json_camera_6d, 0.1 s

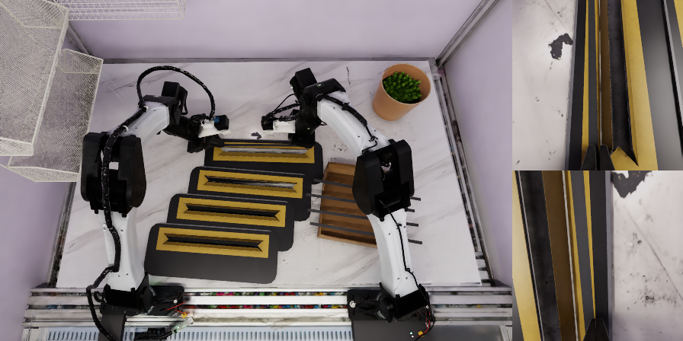R 107 -86 930, -24 36 90, 5 -92 38, 0. L -106 -80 928, 70 28 66, -3 93 -36, 0. Camera 863, 0 -34 -94
{"right": {"position": [0.107, -0.086, 0.930], "rotation": [-0.969, -0.138, -0.207, 0.050, -0.923, 0.381], "gripper": 0.000}, "left": {"position": [-0.106, -0.080, 0.928], "rotation": [0.714, -0.233, -0.660, -0.033, 0.930, -0.365], "gripper": 0.000}}

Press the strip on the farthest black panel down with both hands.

{"right": {"position": [0.108, -0.094, 0.925], "rotation": [-0.965, -0.134, -0.224, 0.048, -0.935, 0.353], "gripper": 0.000}, "left": {"position": [-0.108, -0.065, 0.946], "rotation": [0.740, -0.248, -0.625, -0.038, 0.913, -0.407], "gripper": 0.000}}
